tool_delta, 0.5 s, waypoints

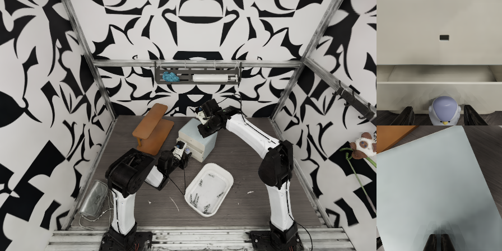R 91 640 570, -27 87 41, 84 0 54, 3. L 4 744 517, 56 25 79, 81 0 -58, 49. Camera 820, 2 72 69, 100 -2 0

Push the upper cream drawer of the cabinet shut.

R488497521500498500499 L504502526499500500501
